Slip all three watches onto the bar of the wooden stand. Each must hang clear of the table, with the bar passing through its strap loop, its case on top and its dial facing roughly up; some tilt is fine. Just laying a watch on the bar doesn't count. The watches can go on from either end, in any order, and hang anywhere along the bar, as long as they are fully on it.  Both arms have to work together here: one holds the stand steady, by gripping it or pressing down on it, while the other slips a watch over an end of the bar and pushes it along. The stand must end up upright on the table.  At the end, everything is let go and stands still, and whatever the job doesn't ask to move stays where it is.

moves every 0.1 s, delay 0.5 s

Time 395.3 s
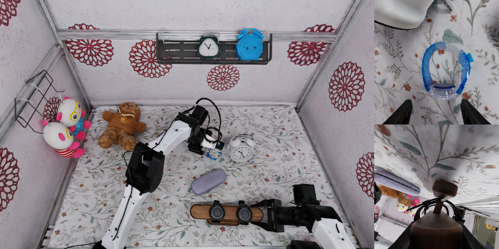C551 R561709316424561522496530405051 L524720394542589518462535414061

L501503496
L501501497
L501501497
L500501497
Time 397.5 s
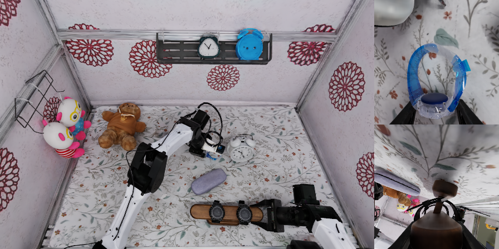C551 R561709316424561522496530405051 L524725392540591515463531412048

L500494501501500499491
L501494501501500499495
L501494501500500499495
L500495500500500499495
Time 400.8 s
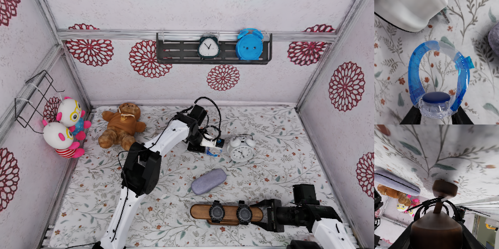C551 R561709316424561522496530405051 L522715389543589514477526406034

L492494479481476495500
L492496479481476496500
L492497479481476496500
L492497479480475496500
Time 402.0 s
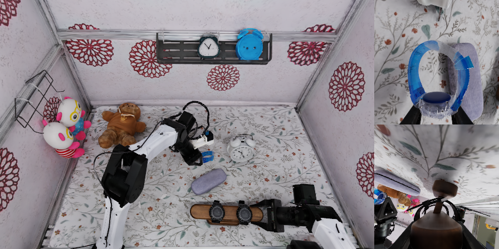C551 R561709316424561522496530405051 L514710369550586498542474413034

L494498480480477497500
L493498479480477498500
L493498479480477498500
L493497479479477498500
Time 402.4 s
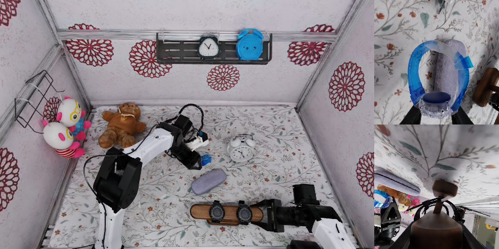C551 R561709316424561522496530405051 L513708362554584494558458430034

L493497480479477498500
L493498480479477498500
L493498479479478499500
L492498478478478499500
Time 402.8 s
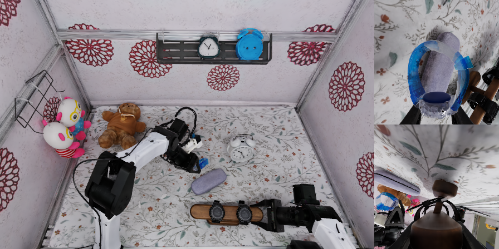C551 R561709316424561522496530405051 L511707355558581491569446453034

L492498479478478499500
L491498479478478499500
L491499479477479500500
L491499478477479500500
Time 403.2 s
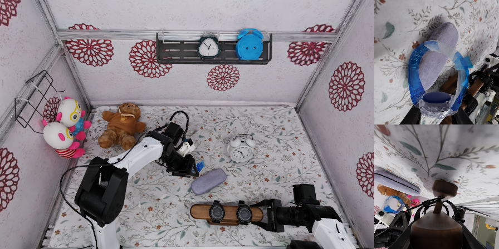C551 R561709316424561522496530405051 L509704349562578489575437479034

L491500478476479500500
L490501477476479500500
L491501478476479500500
L492501478475480500500
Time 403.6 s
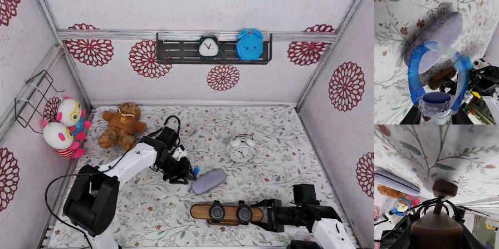C551 R561709316424561522496530405051 L506702342566574488575435507034

L492502478475480500500
L493503478474481500500
L493504477474481500500
L495505477473482500500
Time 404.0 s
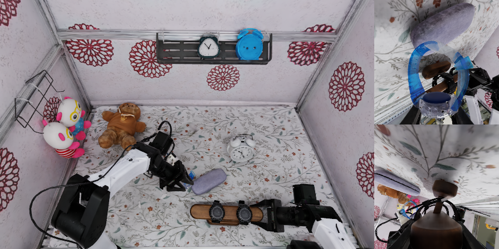C551 R561709316424561522496530405051 L504699335569571486570437534034

L496506477473482500500
L498507479474483501500
L499508481476485501500
L501507483479488501500
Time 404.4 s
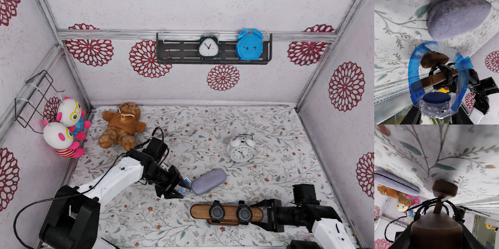C551 R561709316424561522496530405051 L502698329573566485561446558034

L501507487484492501500
L502508489485494501500
L503509488486495501500
L503511486485495501500
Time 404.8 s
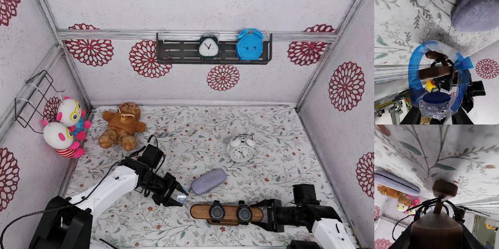C551 R561709316424561522496530405051 L501698322577562483549460578034

L502512484485495501500
L502510485486495501500
L502508489489497501500
L501507492492498501500
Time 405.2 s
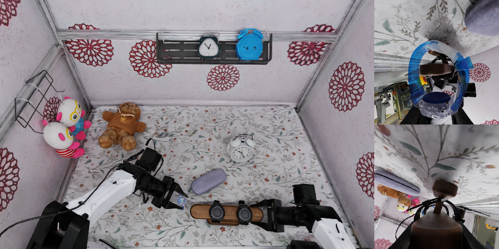C551 R561709316424561522496530405051 L501697320579559483541470586034

L501507494494499501500
L500508493494500501500
L500508493495500501500
L499509493495500502500
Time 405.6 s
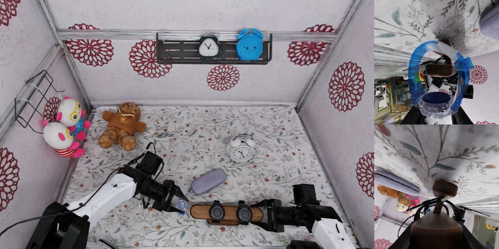C551 R561709316424561522496530405051 L502699317580556480537479591034

L499509494496500502500
L499506496497500501500
L500504498
L500503499
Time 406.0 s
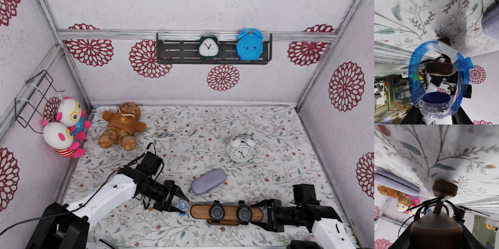C551 R561709316424561522496530405051 L502698317581555480536481591034

L500502500
hold
hold
hold
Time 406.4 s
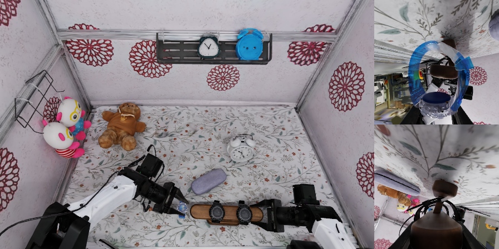C551 R561709316424561522496530405051 L502700315580555478536484592034

hold
L507500502500499500500
L514500504500498500500
L519500503
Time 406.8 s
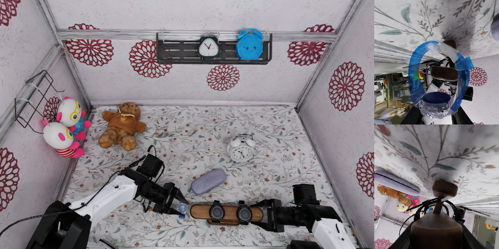C551 R561709316424561522496530405051 L502700315580555478536485592034

L520500503
L519501504501497501500
L518501506502496502500
L518502507502496502500
L519502507503497502500
L513502508502497502500
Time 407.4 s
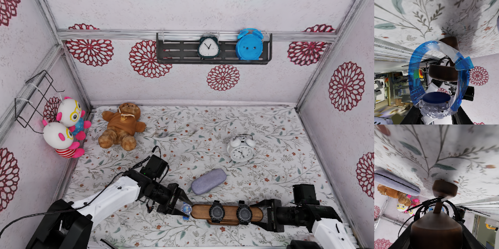C551 R561709316424561522496530405051 L506700314581554476537485592034

L512502508503497501500
L512500508503497501500
L513501507503497501500
L510501507503497501500
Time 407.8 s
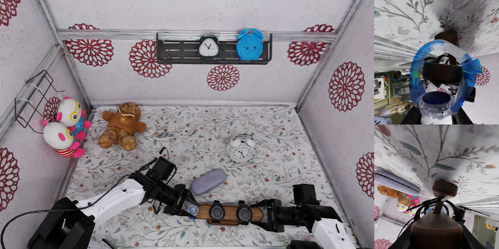C551 R561709316424561522496530405051 L512700314581554476537486592034

L509501506502498501500
L509502505
L510503503502499502500
L509502503
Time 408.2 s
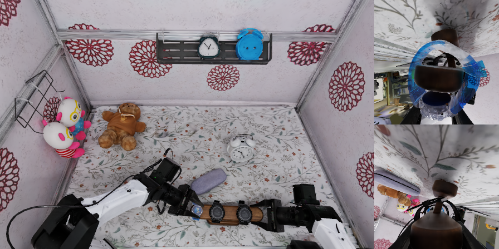C551 R561709316424561522496530405051 L516701314581554477536486592034

L507501503
L505500503
L504500503
L504500503
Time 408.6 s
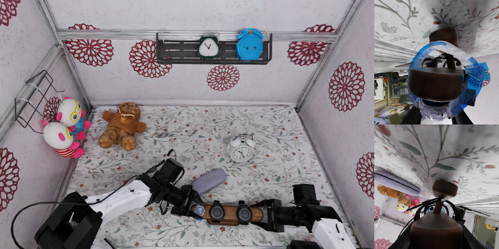C551 R561709316424561522496530405051 L518702314581554476536486592034

L503500503
L502500502
L501500502
hold
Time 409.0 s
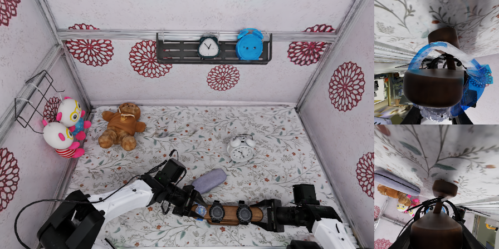C551 R561709316424561522496530405051 L519702314581554476537485592034

hold
hold
hold
hold
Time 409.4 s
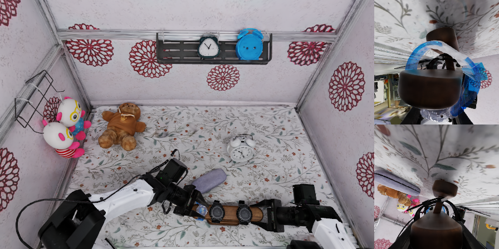C551 R561709316424561522496530405051 L520702314580555477537485592034

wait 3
L500498501500500500514
L500497501500500500512
L500495500500500500508
L500495499
R500499500500500500526 L500495499
R500500500500500500526 L500495499
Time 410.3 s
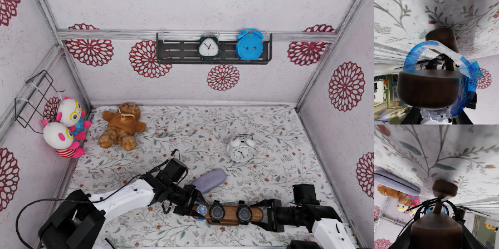C551 R561709316424561522496530405051 L520702314580556477537485592036

R500500500500500500516 L500495499
L500496499
L501496499
L501496499
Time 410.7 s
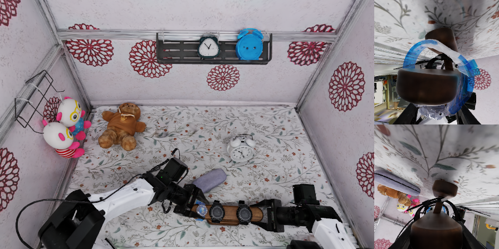C551 R561709316424561522496530405055 L520702315579557478537485592045

L501496499
L500496500
L500496499
L501496499
L501497499
hold
R510487498 L490488504
R519474495 L479476507
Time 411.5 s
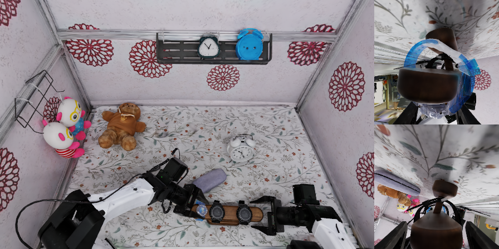C551 R561709316424561522496530405075 L519701315579557477537485592045

R527462498502499499500 L473463507500501499530
R526456497506496498500 L472459503500502499530
R523456494507493498500 L472461495499504501517
R521457492507492498500 L471464492497504502500
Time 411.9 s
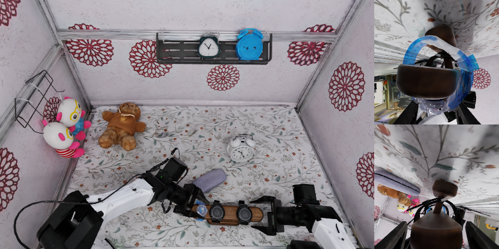C551 R561709316424561522497530405075 L519701315579557478536485592045

R511470490505492499500 L478479490496504502500
R502484489502493500500 L486492488496504502500
R496494488500494500500 L492504487496505502500
R496495492500496500500 L495505491497504501500
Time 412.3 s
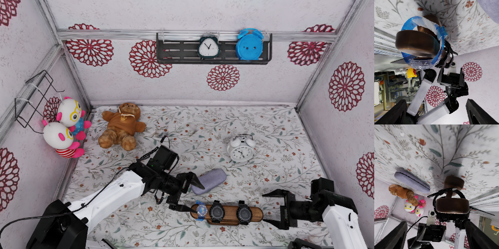C551 R571699319428563528492533406075 L513688320581555482533482593074

R498496495 L497503495499503500500
R499496496 L499503497
R500496498 L499502499
R500497499 L499503500
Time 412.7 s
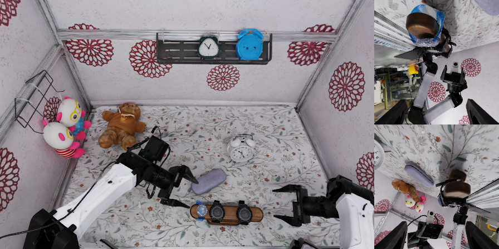C551 R576691319427562529495537407075 L508680319581556480534483592075

L500503500
L500503500
L500503500
L500502500
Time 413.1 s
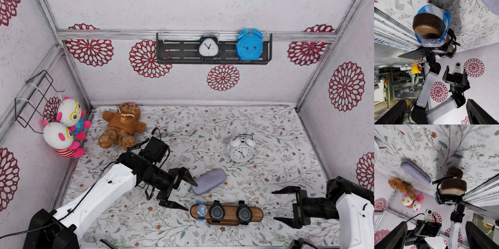C551 R575690318426562526498537407075 L507680318580556478537483592075

hold
hold
hold
hold
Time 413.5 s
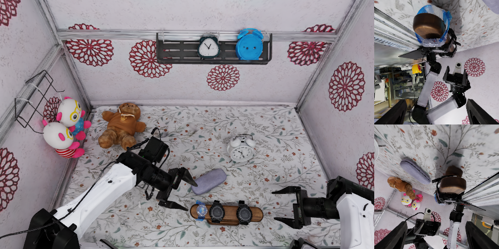C551 R575690317426562526499537407075 L507680318580556478537483591075

hold
hold
hold
hold
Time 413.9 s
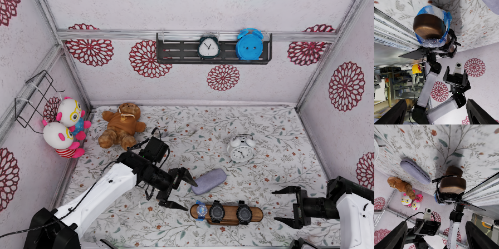C551 R575690317426562526499537407075 L507680318580556478537483591075

hold
hold
hold
hold
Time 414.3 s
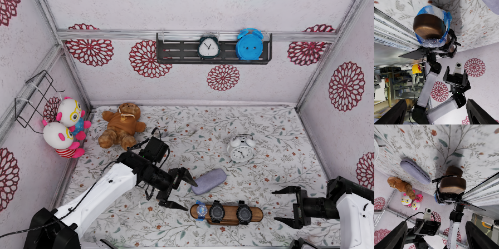C551 R575690317426562526499537407075 L507680318580556478537483591075

hold
hold
hold
hold
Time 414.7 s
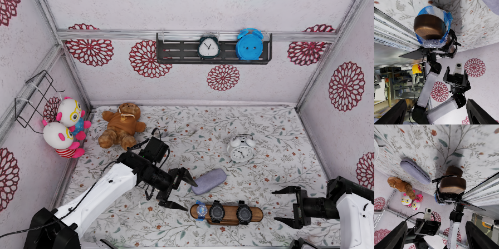C551 R575690317426562526499537407075 L507680318580556477537484591075

done
